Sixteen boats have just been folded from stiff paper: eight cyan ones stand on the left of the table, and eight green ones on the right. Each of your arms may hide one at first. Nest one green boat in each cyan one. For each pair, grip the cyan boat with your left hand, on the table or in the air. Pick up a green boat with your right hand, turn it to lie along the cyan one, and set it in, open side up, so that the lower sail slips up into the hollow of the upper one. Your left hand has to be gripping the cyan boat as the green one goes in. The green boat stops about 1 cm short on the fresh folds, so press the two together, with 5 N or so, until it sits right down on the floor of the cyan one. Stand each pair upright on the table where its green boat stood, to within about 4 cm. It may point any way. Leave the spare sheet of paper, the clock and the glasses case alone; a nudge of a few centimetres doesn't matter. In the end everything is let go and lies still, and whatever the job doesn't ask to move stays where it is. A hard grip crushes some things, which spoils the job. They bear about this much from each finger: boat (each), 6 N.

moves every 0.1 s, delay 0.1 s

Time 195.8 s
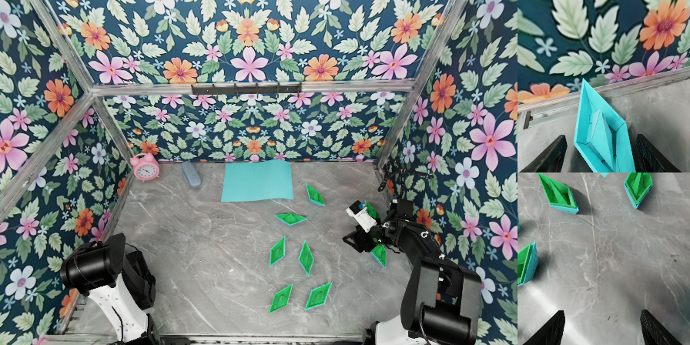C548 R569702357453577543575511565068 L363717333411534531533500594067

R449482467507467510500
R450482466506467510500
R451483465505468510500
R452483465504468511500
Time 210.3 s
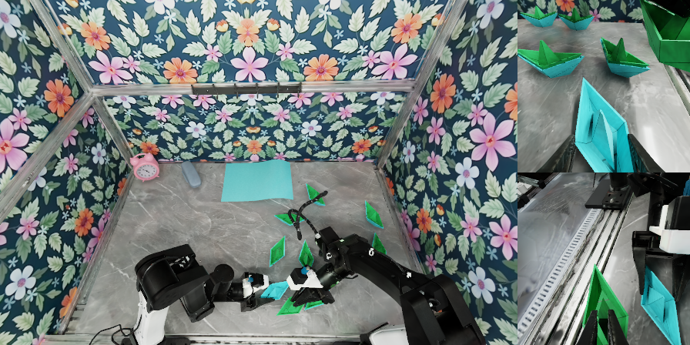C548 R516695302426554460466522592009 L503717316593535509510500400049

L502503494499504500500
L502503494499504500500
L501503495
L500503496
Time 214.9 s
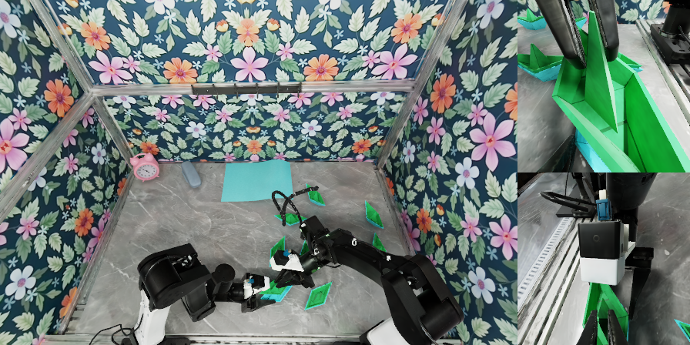C548 R505698315422554468476522595009 L504717315594534505505500400049

R500518502
R499521502
R500522501
R500521502
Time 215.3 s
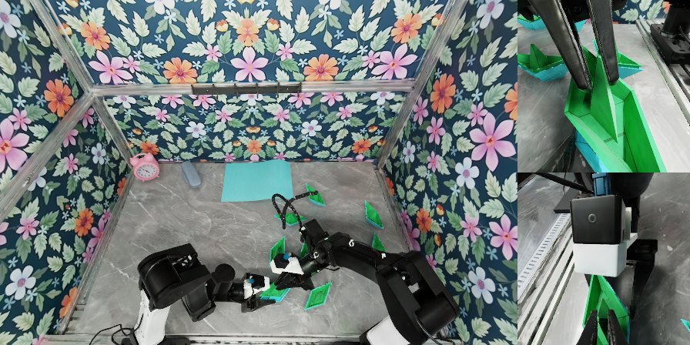C548 R506702315422554468476521595009 L504717315594534505505500400049

R500520502
R500520503
R500520503
R500520502
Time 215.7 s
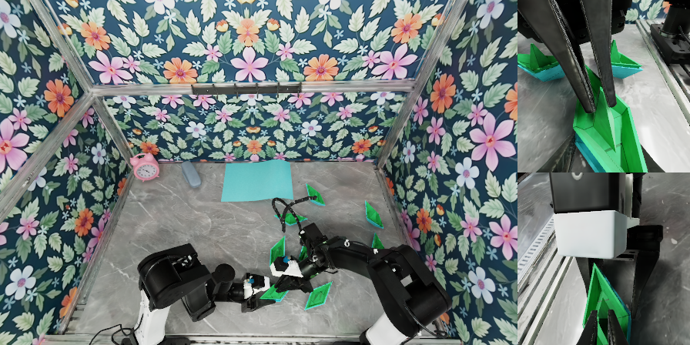C548 R505707315422554468476521595009 L504717315594534505505500400049

R504523501500501494500
R508525499500501488500
R511528498500501483500
R515532498500501480500
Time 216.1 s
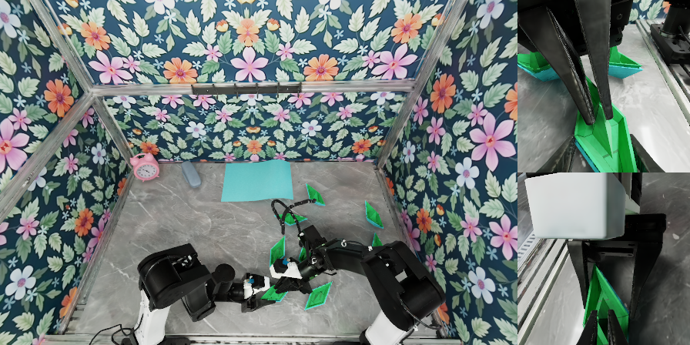C548 R505711315423555469476520595009 L504717315594534505506500400049

R514529498499502482500
R514525498498502485500
R513524498498502485500
R513524498498501486500
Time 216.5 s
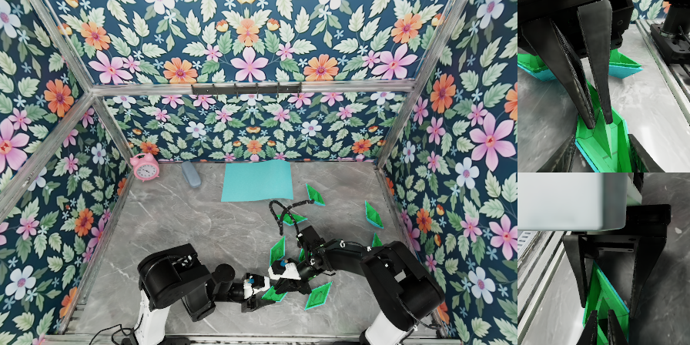C548 R505712315424558469477520595009 L504717315594534505505500400049

R508514500498501494500
R502505501498501502500
R501502501498501504500
R500501501498500505500
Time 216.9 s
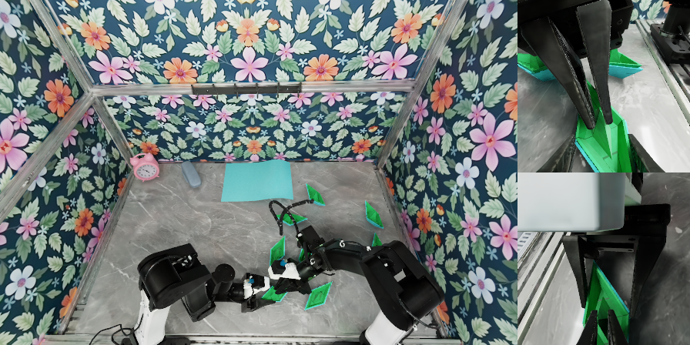C548 R505712315424557469477521595009 L504717315594534505506500400049

R501501500498500504500
R501501500498500503500
hold
R501502500
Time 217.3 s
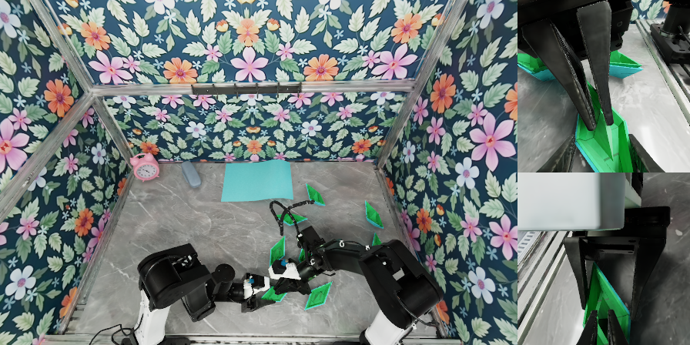C548 R505712315423555468476522595009 L504717315594534505506500400049

hold
hold
hold
R501502500
hold
